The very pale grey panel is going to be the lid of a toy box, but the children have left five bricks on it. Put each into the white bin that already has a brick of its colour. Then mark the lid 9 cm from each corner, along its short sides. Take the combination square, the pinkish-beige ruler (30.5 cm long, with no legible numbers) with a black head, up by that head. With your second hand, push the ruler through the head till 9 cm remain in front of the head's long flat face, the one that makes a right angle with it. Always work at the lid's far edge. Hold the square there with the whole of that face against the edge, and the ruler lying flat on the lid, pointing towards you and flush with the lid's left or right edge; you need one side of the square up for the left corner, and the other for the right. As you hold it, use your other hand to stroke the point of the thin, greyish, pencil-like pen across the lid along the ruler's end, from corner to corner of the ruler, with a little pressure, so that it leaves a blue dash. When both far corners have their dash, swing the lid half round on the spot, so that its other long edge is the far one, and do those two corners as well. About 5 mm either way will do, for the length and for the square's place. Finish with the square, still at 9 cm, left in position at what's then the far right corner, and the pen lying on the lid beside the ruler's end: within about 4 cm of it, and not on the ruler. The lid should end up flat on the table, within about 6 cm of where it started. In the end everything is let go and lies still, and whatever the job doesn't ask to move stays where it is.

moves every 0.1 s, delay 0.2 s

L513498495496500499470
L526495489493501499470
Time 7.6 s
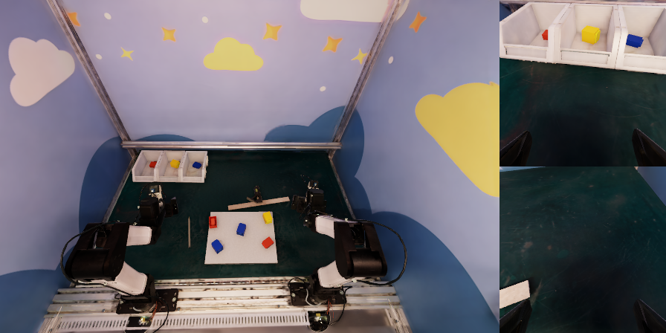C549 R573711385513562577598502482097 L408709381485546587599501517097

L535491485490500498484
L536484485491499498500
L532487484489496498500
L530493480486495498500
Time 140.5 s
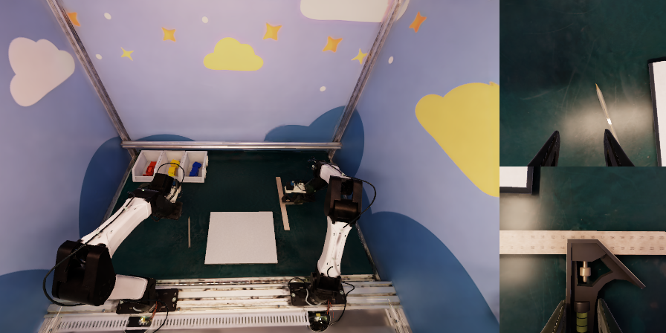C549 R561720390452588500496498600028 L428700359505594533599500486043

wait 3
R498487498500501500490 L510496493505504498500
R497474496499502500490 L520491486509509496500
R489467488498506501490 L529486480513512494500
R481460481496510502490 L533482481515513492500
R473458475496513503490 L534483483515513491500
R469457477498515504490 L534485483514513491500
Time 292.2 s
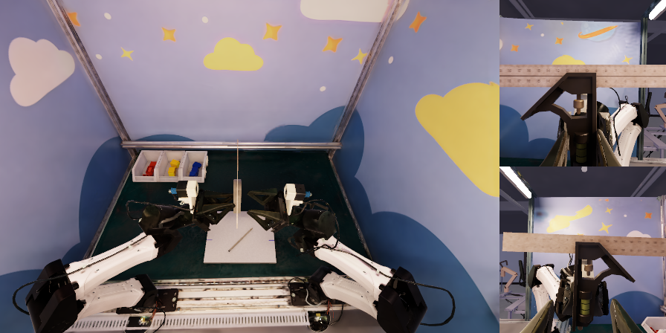C549 R503619323413451499499501600053 L493617324588453505504497400028

hold
L501503501
L502504502
L502504502
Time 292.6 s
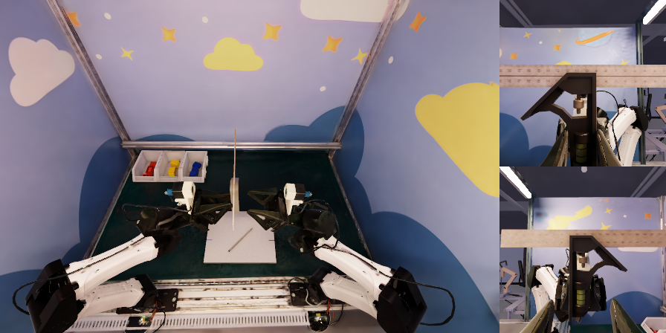C549 R503619323413451499499501600053 L492616323587451504504499400028

L502504502
L502504502
L501504502
L501503501
L501503501
L501503500
R495499498501499498500 L501503501
R490498498501498497500 L501502501
R490499499501499497500 L501502500
R489502501500500497500
R489505502499500497500
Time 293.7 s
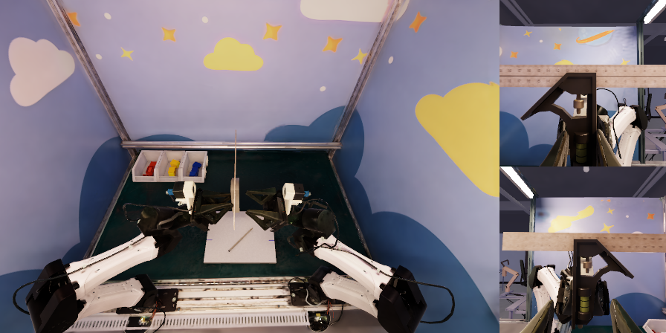C549 R502617322413451497497499600053 L492617323588452504504498400028

R489504503
R490502504
R491501504
R491501505
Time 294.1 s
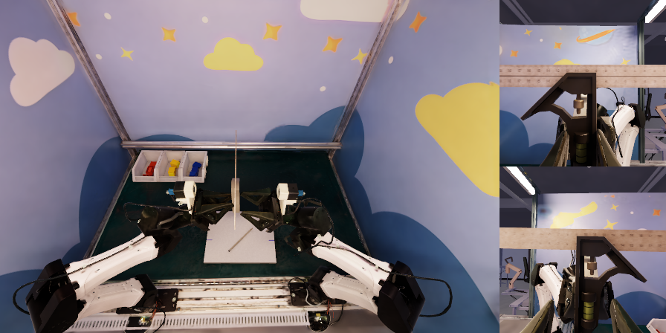C549 R498619321412454495495500600053 L492617324588452504504498400028

R494501505
R497500505
R499500504
R499500503
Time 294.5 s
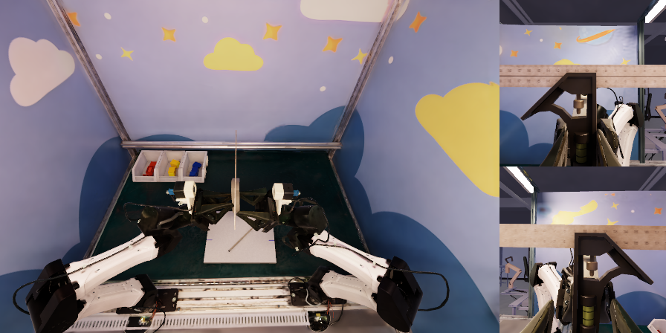C549 R496619322411454495495500600053 L492617324588452504504498400028

R499500503
R500500503
R500500503
hold
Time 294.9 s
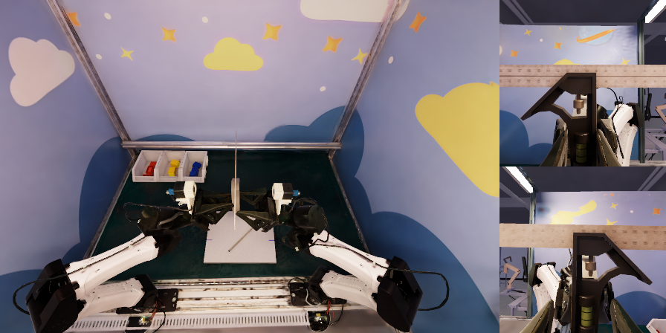C549 R496619322411454496496500600053 L492617323588452504504498400028

hold
hold
hold
hold
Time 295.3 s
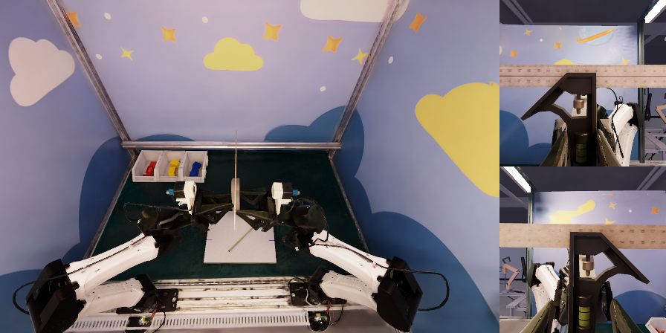C549 R496619322411454497496501600053 L492617323588452504504498400028

R500499500500500500460
R500500499500500500460
R500500499500500500466
R501500499501500500473
R501500499501500500473
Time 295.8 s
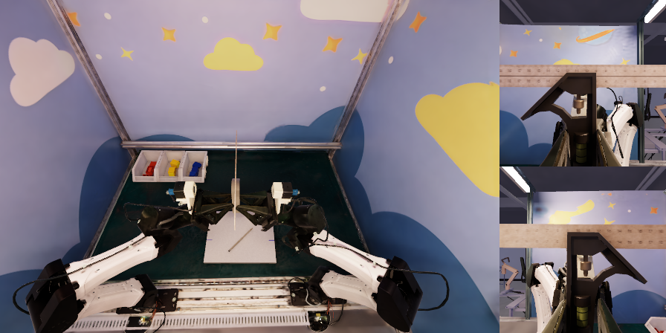C549 R496619323411454498497501600028 L492617323588452504503498400028

R500500499501500500473
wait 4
L499500500500500500526
L499500500500500500526
L500500500500500500523
R503495497 L505509502497501504500
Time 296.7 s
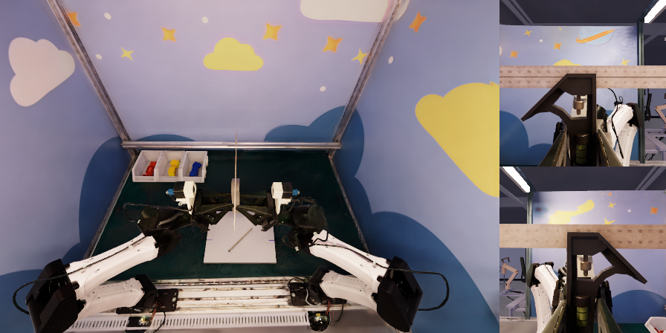C549 R495620323411455498497501600028 L492616323587450504504499400041

R504493497502500504490 L509514505496501506500
R506489495504500505490 L510516506495502507500
R506489495504500505490 L510516506495502507500
R506489495503500505490 L509516506495502507500
